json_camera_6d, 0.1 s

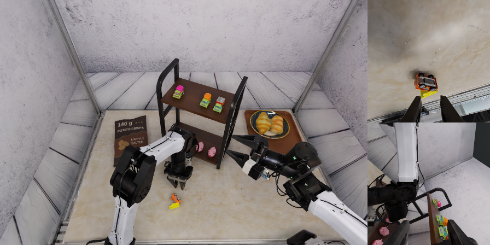R 153 70 654, -92 -35 18, 25 -88 -41, 49. L -18 261 875, 2 89 46, 93 15 -34, 23. Camera 893, 0 -67 -74
{"right": {"position": [0.153, 0.070, 0.654], "rotation": [-0.306, 0.330, -0.893, 0.254, -0.876, -0.411], "gripper": 0.049}, "left": {"position": [-0.018, 0.261, 0.875], "rotation": [0.369, -0.436, 0.821, 0.929, 0.151, -0.338], "gripper": 0.023}}

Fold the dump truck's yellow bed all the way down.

{"right": {"position": [0.112, 0.086, 0.701], "rotation": [-0.341, 0.190, -0.921, 0.066, -0.972, -0.225], "gripper": 0.057}, "left": {"position": [-0.014, 0.237, 0.869], "rotation": [0.110, -0.448, 0.887, 0.968, -0.156, -0.199], "gripper": 0.005}}
